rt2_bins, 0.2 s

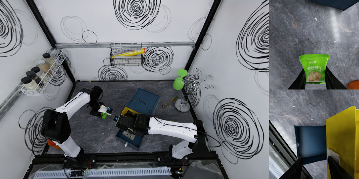R 140 -22 188, 40 20 -89, 83 -50 26, 55. L 280 191 117, -5 -16 -99, -96 27 1, 39. Camera -158 -36 884, 67 -3 -74, -3 -100 1

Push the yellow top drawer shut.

0 143 120 129 129 129 127 102 128 128 128 128 128 128 153
